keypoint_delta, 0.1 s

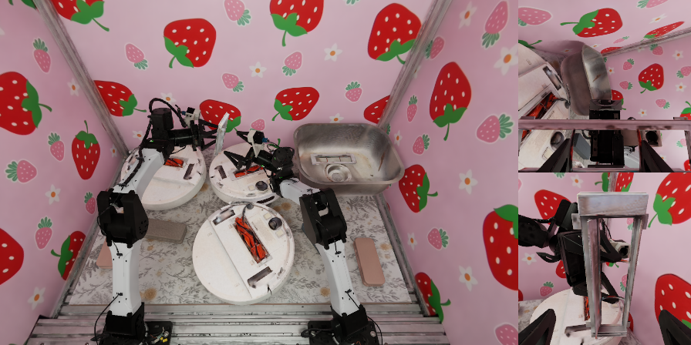R -81 634 669, -89 -29 35, 40 -13 91, 96. L -143 615 698, 94 13 32, 21 -95 -23, 62. Camera 908, 1 76 65, 100 -1 0

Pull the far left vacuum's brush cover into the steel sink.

R493499503499500496503500505 L500503501496518505504482495
